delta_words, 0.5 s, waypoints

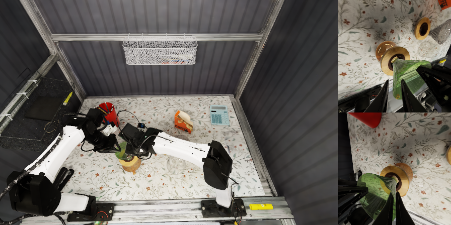R -175 720 353, -40 87 27, 91 41 3, 6. L -257 713 353, 43 90 1, 90 -43 1, 24. Camera 884, -1 77 63, 100 1 0

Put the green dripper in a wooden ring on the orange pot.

R right 1 down 2 away 1 cw 1 tipleft 1 close 6 L left 1 down 4 near 1 tipnear 1 ccw 1 tipleft 1 close 24
